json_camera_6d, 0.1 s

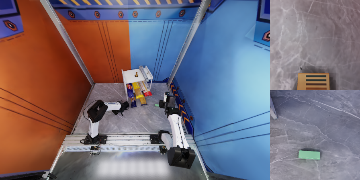R 281 121 785, 10 -11 99, 99 9 -9, 63. L -245 233 945, -58 19 79, 54 -64 55, 43. Camera 890, -1 -65 -76
{"right": {"position": [0.281, 0.121, 0.785], "rotation": [0.083, -0.990, -0.117, 0.991, 0.094, -0.091], "gripper": 0.063}, "left": {"position": [-0.245, 0.233, 0.945], "rotation": [-0.608, -0.747, -0.268, 0.539, -0.636, 0.552], "gripper": 0.043}}

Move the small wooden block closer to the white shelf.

{"right": {"position": [0.281, 0.122, 0.785], "rotation": [0.084, -0.990, -0.116, 0.991, 0.095, -0.093], "gripper": 0.063}, "left": {"position": [-0.244, 0.232, 0.944], "rotation": [-0.602, -0.750, -0.272, 0.539, -0.634, 0.555], "gripper": 0.045}}
